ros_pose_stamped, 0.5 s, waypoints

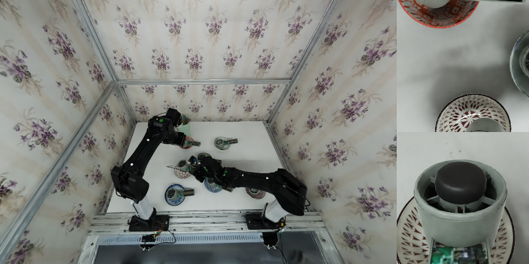R 246 79 132, 44 68 -58, 86 -51 5, 36. L 351 159 249, 30 -16 -94, -25 -96 9, 59. Camera -122 58 896, 65 -2 -76, -2 -100 1
right_pose: {position: {x: 0.2464, y: 0.0791, z: 0.1318}, orientation: {x: -0.768, y: -0.447, z: -0.408, w: 0.207}}
right_gripper: {position: 0.0356}
left_pose: {position: {x: 0.3506, y: 0.1589, z: 0.2494}, orientation: {x: 0.978, y: -0.119, z: 0.159, w: 0.065}}
left_gripper: {position: 0.0591}

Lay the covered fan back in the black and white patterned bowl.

right_pose: {position: {x: 0.2452, y: 0.0813, z: 0.1232}, orientation: {x: -0.771, y: -0.446, z: -0.404, w: 0.209}}
right_gripper: {position: 0.0000}
left_pose: {position: {x: 0.3507, y: 0.1585, z: 0.2464}, orientation: {x: 0.979, y: -0.120, z: 0.155, w: 0.064}}
left_gripper: {position: 0.0600}
